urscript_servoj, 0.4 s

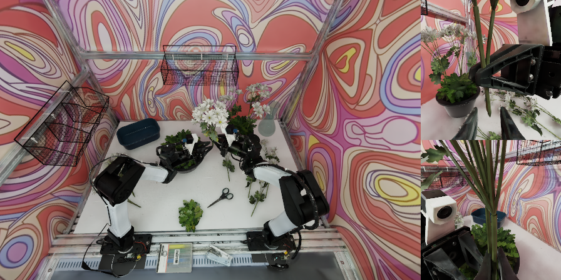R joints 19 88 43 48 -41 3, 369 -63 257, 50 86 4, 86 -50 -1, 4. L joints -34 109 49 71 34 -6, 357 -45 214, 37 -92 15, -93 -37 1, 28. Camera -145 -34 857, 64 -2 -77, -2 -100 1
servoj([0.3397, 1.5331, 0.7504, 0.8395, -0.7178, 0.0460]) # right
rq_move(244) # right
servoj([-0.5982, 1.9080, 0.8510, 1.2414, 0.5963, -0.1005]) # left
rq_move(181) # left

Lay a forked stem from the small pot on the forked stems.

rq_move(248) # right
servoj([-0.6209, 1.9592, 0.9282, 1.2111, 0.5731, -0.0932]) # left
rq_move(180) # left
